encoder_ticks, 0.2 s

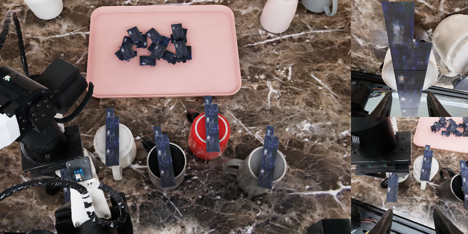R joints 92 109 97 -61 42 70, 99 116 191, 65 24 -72, 29 -96 -6, 56. L joints -29 81 62 -77 7 -45, 168 189 121, -16 -5 -99, 28 -96 0, 47. Camera 5 -9 787, 38 -1 -93, 1 -100 2
3090,3292,3156,1350,2524,2846,56,1715,2974,2752,1169,2127,1538,47

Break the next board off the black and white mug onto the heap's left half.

3127,3448,3263,1345,2558,2886,57,1715,2974,2752,1169,2127,1538,48
